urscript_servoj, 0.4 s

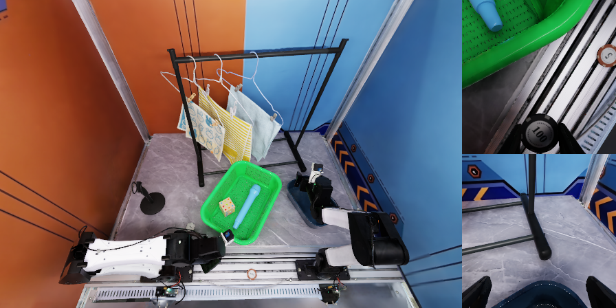R joints 1 83 21 42 9 3, 378 -323 108, 94 -14 -32, -15 -99 1, 93. L joints -83 50 34 -52 -10 -23, 46 112 80, 19 -35 -92, -85 -52 2, 38. Camera -129 54 877, 64 -1 -77, -1 -100 0
servoj([0.0146, 1.4455, 0.3635, 0.7293, 0.1533, 0.0472]) # right
rq_move(0) # right
servoj([-1.4411, 0.8651, 0.5990, -0.9049, -0.1668, -0.4089]) # left
rq_move(153) # left

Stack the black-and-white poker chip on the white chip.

servoj([-1.0704, 0.7872, 0.5617, -1.0034, -0.0782, -0.2513]) # left
rq_move(166) # left
